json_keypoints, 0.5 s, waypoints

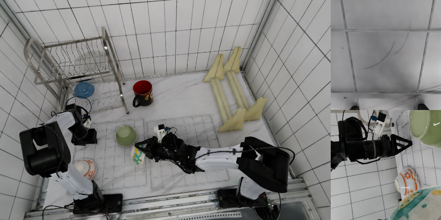R 191 122 160, 32 91 -27, -16 -23 -96, 10. L 281 395 14, -2 2 -100, 7 -100 -2, 52. Camera -100 0 864, 55 0 -83, -4 -100 -3
{"right": {"points": [152.3, 13.2, 192.3, 193.7, 125.4, 174.1, 188.8, 118.4, 145.1]}, "left": {"points": [283.2, 393.3, 133.6, 283.5, 359.1, 13.0, 278.3, 431.4, 14.3]}}

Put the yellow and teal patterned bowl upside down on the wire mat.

{"right": {"points": [145.4, 86.3, 178.8, 186.6, 198.9, 190.7, 183.3, 200.4, 171.0]}, "left": {"points": [283.2, 393.3, 133.6, 281.9, 379.3, 13.3, 279.6, 411.1, 13.9]}}
